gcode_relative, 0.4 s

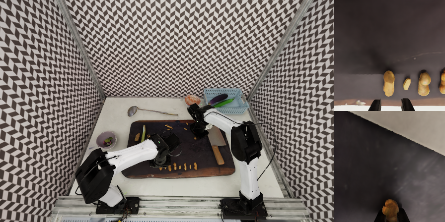R 364 -112 48, -1 -1 -100, -85 -53 1, 13. L 179 104 82, 6 0 -100, 4 -100 0, 22. Camera -101 74 865, 63 0 -77, 1 -100 1

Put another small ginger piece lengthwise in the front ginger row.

T1 G91 G1 X-23.6 Y-1.4 Z24.0 A0.1 B-0.2 C9.9 S0.0
T2 G91 G1 X-0.4 Y-0.3 Z0.0 A-0.1 B0.1 C0.1 S21.4
